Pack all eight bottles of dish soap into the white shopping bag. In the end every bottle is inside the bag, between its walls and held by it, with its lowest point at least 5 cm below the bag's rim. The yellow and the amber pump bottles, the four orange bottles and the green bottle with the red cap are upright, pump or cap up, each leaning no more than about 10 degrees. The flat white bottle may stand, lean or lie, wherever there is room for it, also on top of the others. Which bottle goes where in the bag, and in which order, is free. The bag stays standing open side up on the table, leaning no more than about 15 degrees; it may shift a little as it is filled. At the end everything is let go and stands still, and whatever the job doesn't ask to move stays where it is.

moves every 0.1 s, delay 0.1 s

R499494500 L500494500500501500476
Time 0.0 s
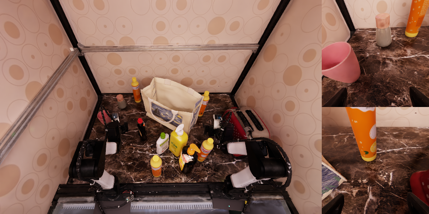C551 R587709381489545589599503510095 L429704383478539589597512519095

R498487500500500499500 L501488500499503500476
R497474500501500498500 L503476499499505500487
R495461501502499497500 L504462500500508500500
R492449500503498497500 L511451497499511500500
R490445496501497496500 L519451491497514500500
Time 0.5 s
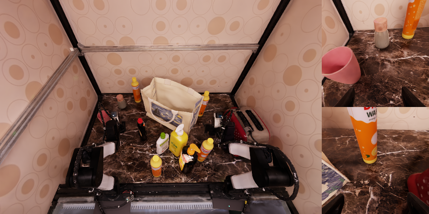C551 R586701380490545589599503510095 L430697382482539590598512515071

R489446489499495496500 L530457481494516500500
R489448484497494497500 L538464473492517500500
R493451479495493497500 L546470466490517499500
R495452476494491497500 L551473463490517499500
R497458475494490498500 L546479464491514499500
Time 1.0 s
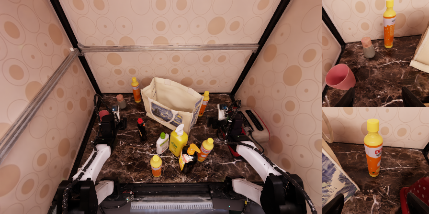C551 R583674377486540590599499516095 L444675374501540592599511494071

R498464476495490499500 L540485467492511499500
R498470476495490499500 L534489470492509499500
R496482482495491499500 L521492479494505499500
R496477483497491499500 L519488480496504499500
R498472482498490500500 L522484479497504498500
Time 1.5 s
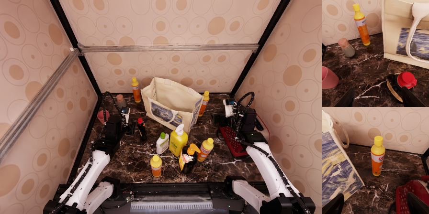C551 R584662370479544587597499524095 L458670363516547587597509477071

R500462479500490500500 L530479475498506498500
R498467483501491500500 L520481482500503498500
R495468481501490500500 L518483481500502498500
R496470480500489501500 L520485480499503498500
R499464478500489501500 L528481476499505498500
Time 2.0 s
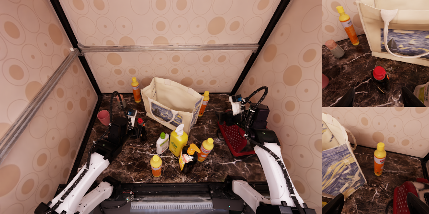C551 R586650365473544586595499530095 L471666355527550583594507466071

R496471482501491501500 L518481483500502498500
R493473482500490501500 L516483483500501498500
R494475480498489501500 L519485481499502498500
R498466478499489501500 L527483476499505498500
R496474482500490500500 L517486484500502498500
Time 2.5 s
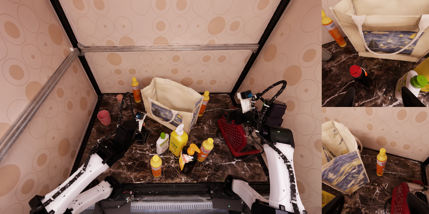C551 R589636359468542585593499536095 L484661346537550578589504455071

R493478481500489501500 L516489485500501498500
R492481480498489502500 L520491483499502499500
R495472479500490502500 L529488478500505498500
R493477483501491501500 L519488486
R491484484500491502500 L517490487501500498500
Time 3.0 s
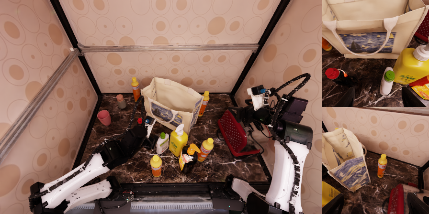C551 R590624354462540584591497542095 L495659337546551572583502445071

R492488485498491502500 L520491484500501498500
R494483484499492502500 L529490478500504498500
R493485487501493502500 L519491485
R491491488500493502500 L518492487501500498500
R492494490499494503500 L522493485501501498500
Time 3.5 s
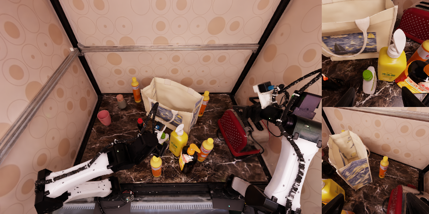C551 R590620351458541581589499546095 L505659330551552568579502439071

R494490491500495502500 L530493479501503497500
R494491492501495502500 L521492486501501497500
R493495494501495502500 L522491487502501496500
R493497495500496502500 L526489487503501495500
R494497496501497502500 L532490483503502495500
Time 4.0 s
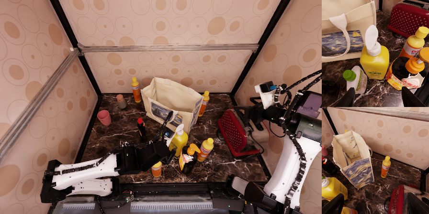C551 R590618349456540580588499548095 L516661321556554563574502432071

R495497497501497501500 L525490488502501495500
R495497497501497501500 L521489492502499494500
R495497497 L518487495502499494500
R497497498 L519487494502499494500
R498498499 L517489495502499495500
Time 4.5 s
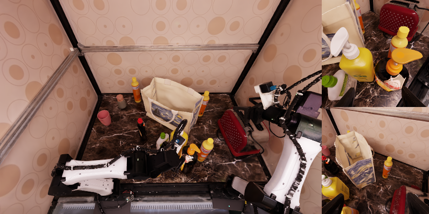C551 R589618348454540579587500550095 L525662315560553560570502429071

L514489496502499495500
L510488498502499495500
L509488499502498495500
L509488499501498495500
L510489498501499495500
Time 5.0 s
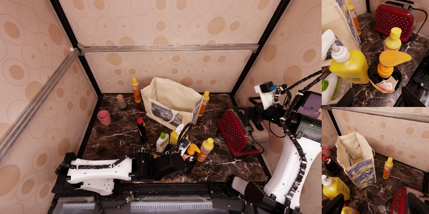C551 R588618348454539579586500551095 L528663313561553559569502427071

L510490497501499496500
L509489497502499496500
L507489498502499496500
L504489501502498496500
L503489502501497496500
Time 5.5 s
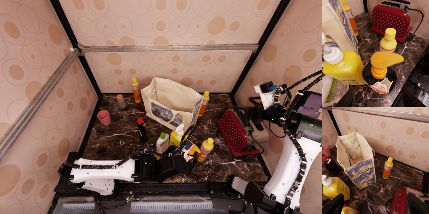C551 R588618348454539579586500551095 L531663311562552558568502426071

L502489502501497496500
L502489502501498496500
L502491502501498497500
L501494501
L501496501
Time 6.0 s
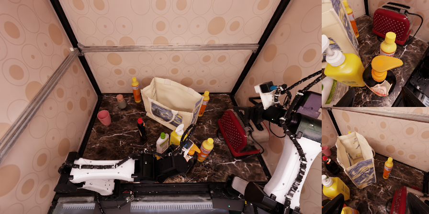C551 R588618348454539579586500551095 L531660312563550560569500428071

hold
hold
hold
L503507503
L507513505501500501500
L512522509
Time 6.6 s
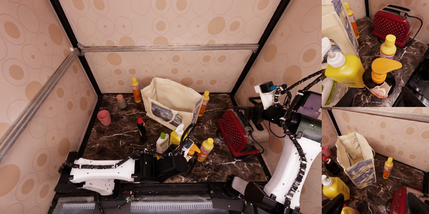C551 R588618348454539579586500551095 L533660312563549560569499428071

L513529511
L509528511
L509523510
L510517508
L509517508500503501500
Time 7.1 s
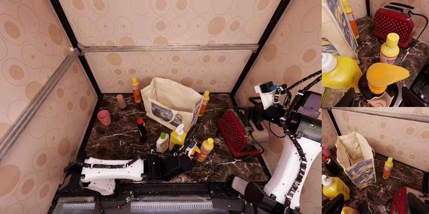C551 R588618348454539579586500550095 L537666316562548562571500430071

L507519507500503502500
L505518505499503503500
L505516505499503503500
L504516505499503503500
L504515505500503503500
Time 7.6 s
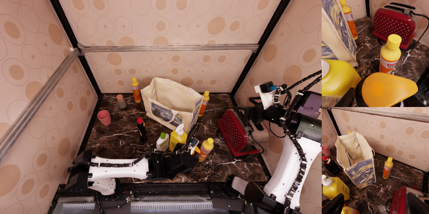C551 R588618348454539579586500550095 L540669319562548562571499430071

L504514505500503503500
L502514503500503503500
L500513502499503503500
L499511501499503503500
L498512500499503504500
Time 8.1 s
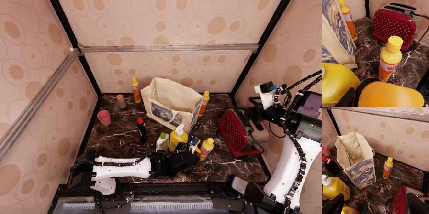C551 R588618348454539579586500550095 L542670320563547562571499429071

L498512500499503504500
L497512500499503504500
L497511500500502503500
L498508500
L500503499
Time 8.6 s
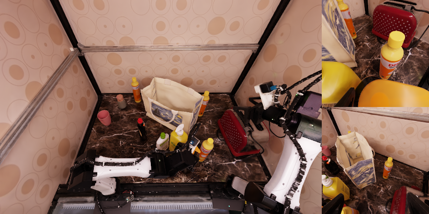C551 R588618348454539579586500550095 L541673320562549560569501428071

hold
hold
hold
hold
hold
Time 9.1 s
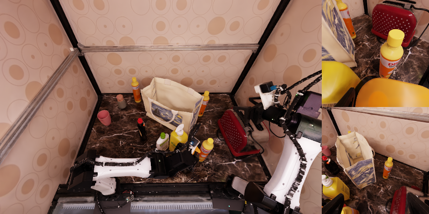C551 R588618348454539579586500550095 L541673320563549560569500428071

L499500500500500500460
L499500500500500501460
L499500500500500501460
L499500500500500500466
L500500500500500500466
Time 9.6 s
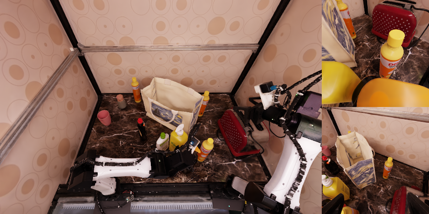C551 R588618348454539579586500550095 L541673320563549560569501428035

L500500500500500500466
L503491501501499497490
L506482502502499493490
L506482502502499493490
L505483503502499493490
L505483503502499493490
L506483502502499493490
L506483502502499493490
L506483502502499493490
L505483503502499493490
L505483503502499493490
L505483502502499494490
L505484502502499494490
L505484502502499494490
L505484503502498494490
L504485503501498494490
L503485503501498494490
L503485503501498495490
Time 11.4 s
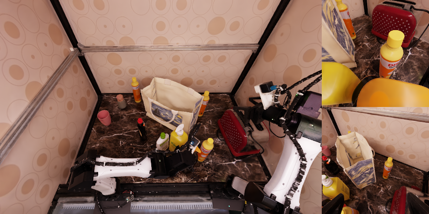C551 R588618348454539579586500550095 L542673320563548561569501428034

L503485502501499495490
L503486503501499495490
L503486503501499495490
L503487502501499495490
L502489501501499496490
L501492501
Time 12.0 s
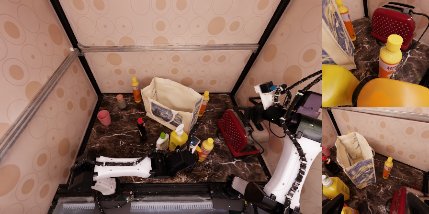C551 R588618348454539579586500550095 L543670320564546561569499428034

L499495500
L499498500
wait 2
L498493494500502503490
L497488490500504505490
L496473484499506506490
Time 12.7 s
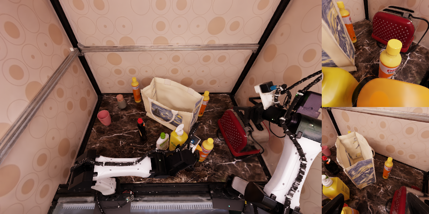C551 R588618348454539579586500550095 L543668321564545562570499428034

L495463477498508505490
L492452473497510505490
L488445472497512504490
L486441477497513503490
L485441481498513503490
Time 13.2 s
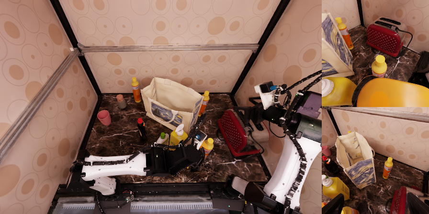C551 R588618348454539579586500550095 L544648315569544557565497424034

L487444486500514503490
L489446490501515502490
L494449496503516502490
L498452502505516502490
L504457509508516502490
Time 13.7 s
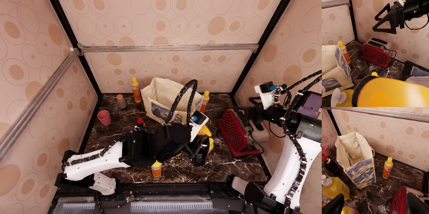C551 R588618348454539579586500550095 L538611314580532550555494416034

L509461512510517502490
L510466517513518502490
L509466521516518502490
L504470527520517502490
L501472532523516503490
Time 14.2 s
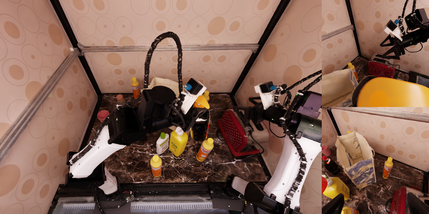C551 R589618348454539579586500550095 L534590328585520549549506413034

L502481532523515504490
L505488530522514504490
L509494523519515504490
L514498523518516504490
L516496526518516502490
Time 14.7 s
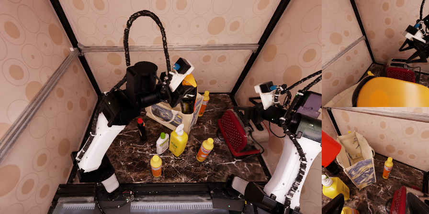C551 R589618348454539579586500550095 L527585345584515552547526416034

L516495527518516501490
L518500526515515500490
L520505524512516500490
L523511522509516500490
L523509513508516499490
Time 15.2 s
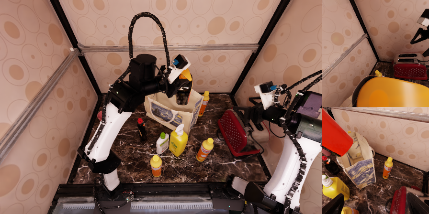C551 R589618348454539579586500550095 L527590359584517551543533416034

L525516512505516500490
L524520511503515501490
L523520510502515501490
L521519510503514501490
L519515507503513500490
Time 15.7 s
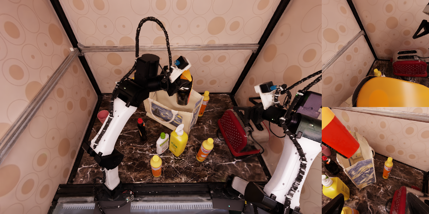C551 R589618348454539579586500550095 L529598366586522546538532413034

L517512505504512499490
L516509503504512499490
L516507502504511499490
L515506501504511499490
L515506501504511499490
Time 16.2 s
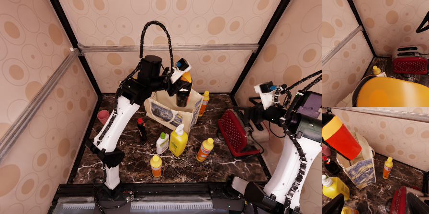C551 R589618348454539579586500550095 L530603369586525545537530412034

L514507501503511499490
L514508502503511499490
L514506500503511498490
L514505498504511498490
L514503497504512498490
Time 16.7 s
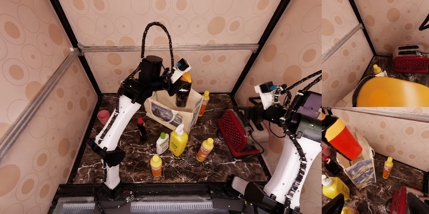C551 R589618348454539579586500550095 L530605371585527545538529412034

L514502495504512498490
L513499494504512498490
L513499494504512498490
L513499495504511497490
L511497495504509497490
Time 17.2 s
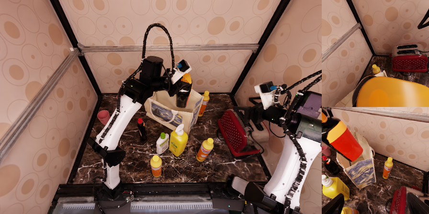C551 R589618348454539579586500550095 L531606371586527543535530411034

L509494495504507496490
L506489496504505496490
L504486497504503495490
L503485499505502496490
L502486501505501496490
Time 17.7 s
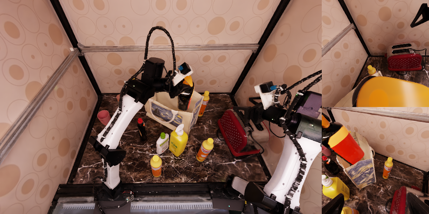C551 R589618348454539579586500550095 L533609369589528536528529409034

L501486502505500496490
L501486503505499496490
L501486503505499496490
L504493505503502497490
L507501507502504498490
L510514512499507499490
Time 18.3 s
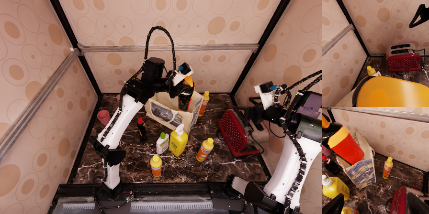C551 R589618348454539579586500550095 L534609370590528534527528408034

L512527516495508501490
L510523513496507501490
L511527512495507501490
L510528508493508501490
L508524504493509500490
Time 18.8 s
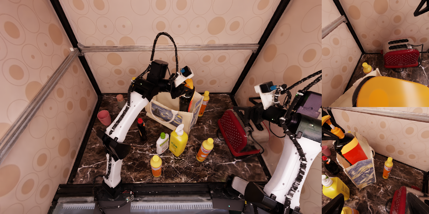C551 R589618348454539579586500550095 L537621376590534527520522404034

L510531504491510501490
L511537504489510502490
L510535502489510502490
L509537499488510502490
L508538496487510502490
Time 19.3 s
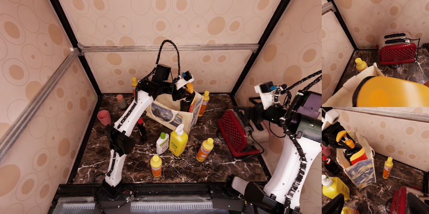C551 R589618348454539579586500550095 L541635382591539517512513402034

L507532492488510502490
L508537490486510502490
L510543490484511503490
L508540488484510503490
L509542489484509503490
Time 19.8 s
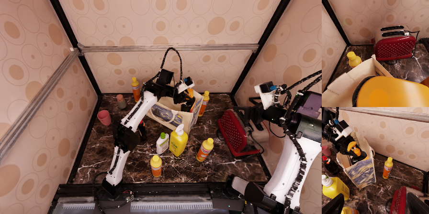C551 R589618348454539579586500550095 L545649385590543508506507400034

L508539487486508504490
L508533485487508503490
L508530485488507502490
L507526485489506502490
L506522485489506501490
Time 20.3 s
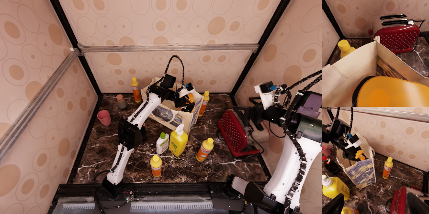C551 R589618348454539579586500550095 L547660388588547505504503400034

L506521484490506502490
L506521484489506502490
L506522484489505502490
L507518484490505502490
L506514484491505501490
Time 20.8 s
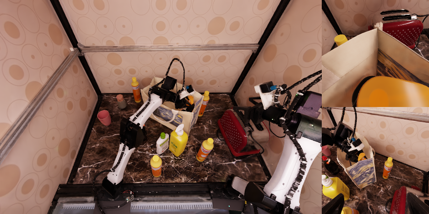C551 R589618348454539579586500550095 L548666389588548504503502400034

L507513485492504501490
L506512486492504501490
L505511485492504501490
L504511485492504502490
L504510484492504502490
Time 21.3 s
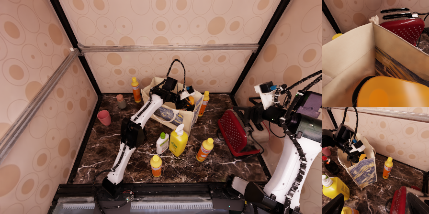C551 R589618348454539579586500550095 L549667390588548503502503400034

L503509484491504501490
L503507483491503501490
L503505483491503501490
L502505484491503501490
L501505485492503501490
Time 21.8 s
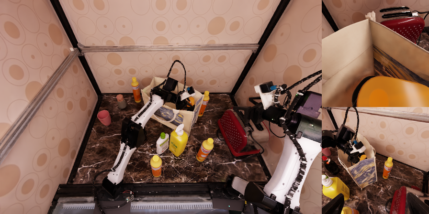C551 R589618348454539579586500550095 L550668389588548502501503400034

L499505488492502501490
L498504491493501501490
L497504494495501501490
L498503496497500501490
L498502498
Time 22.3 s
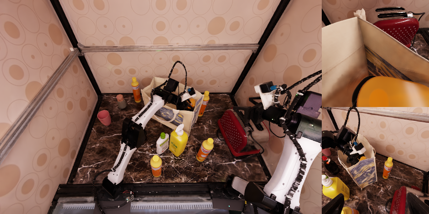C551 R589618348454539579586500550095 L550669386587549498499498400034

L498501499
L499497499
L499496499
L499495500
L499495500
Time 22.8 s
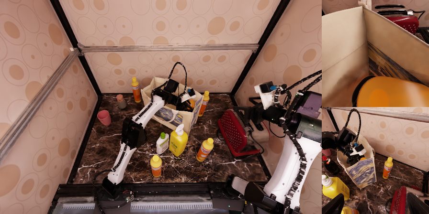C551 R589618348454539579586500550095 L550671386587550497499496400034

L499493500
L499493500
L499499500
L500504500
L500507500
L499509501500499501490
L498512501499499502490
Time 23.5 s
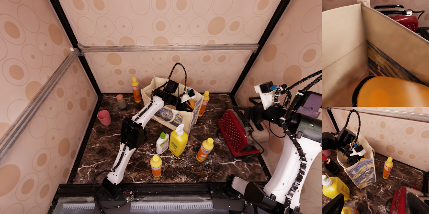C551 R589618348454539579586500550095 L550671385587549497499496400034

L497514501498498504490
L496517501497498505490
L496519500497497506490
L496519500497497506490
L496518501497497506490
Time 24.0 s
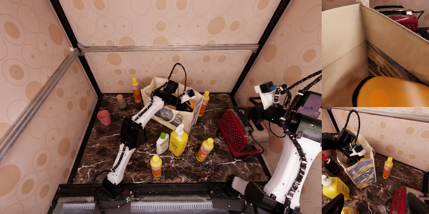C551 R589618348454539579586500550095 L550671385587549497498497400034

L496518501497497506490
L496518501497497506490
L496518501497497506490
L496518501497497506490
L496518501497497506490
L496518501497498506490
L496517501497498505490
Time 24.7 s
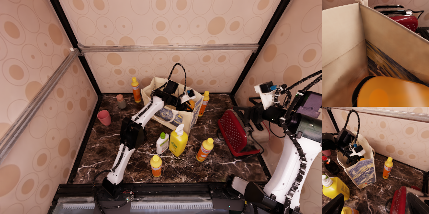C551 R589618348454539579586500550095 L550671385587549497499497400034

L497517501497498505490
L497517501497498505490
L497516501497498505490
L497516501497498505490
L497515502497498505490
L497515501497498504490
L496514502497498504490
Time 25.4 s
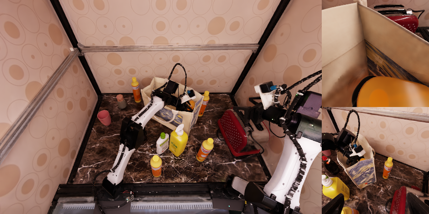C551 R589618348454539579586500550095 L550671385587549498499497400034

L496514501497499504490
L497514501497499504490
L497513501497499503490
L498512501497499503490
L498512501497499503490
L499512501497499503490
L499511501497499503490
L499511501497499502490
L500511500497500502490
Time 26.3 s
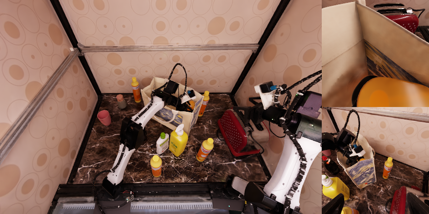C551 R589618348454539579586500550095 L550671384586550498499497400034

L500510500
L500510500
L500510500
L500510500
L500494501501501497518
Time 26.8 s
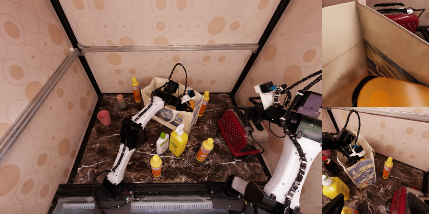C551 R589618348454539579586500550095 L550671384586551498499497400034

L500478501504502494518
L496475503504502494516
L493470505507502493500
L486463507508502492500
L479456509508502492500
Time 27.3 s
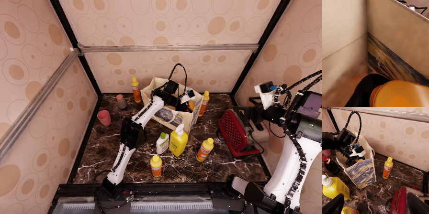C551 R589618348454539579586500550095 L548673385585553497501493400050

L471447513510500492500
L466439514511499491500
L465433514513498490500
L465423514516496489500
L478425508518499488500
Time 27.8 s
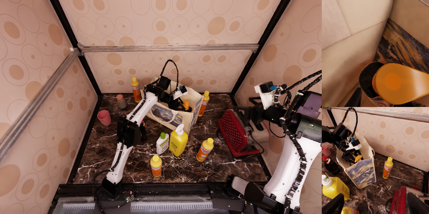C551 R589618348454539579586500550095 L534670391583556502511487401051

L490428502519502487500
L486417501521500487500
L491419499521501487500
L495420498522502487500
L498424498521503487500
